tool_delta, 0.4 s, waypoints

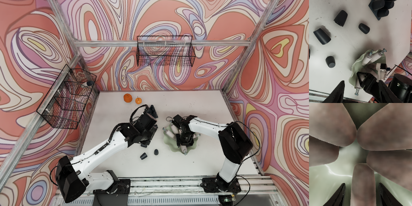R 176 860 342, -2 99 -14, 100 2 0, 51. L -22 708 351, 30 85 44, 45 -53 72, 54. Camera 896, 0 78 63, 100 1 0

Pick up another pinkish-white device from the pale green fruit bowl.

R500501501500500500499 L453426578547497485501
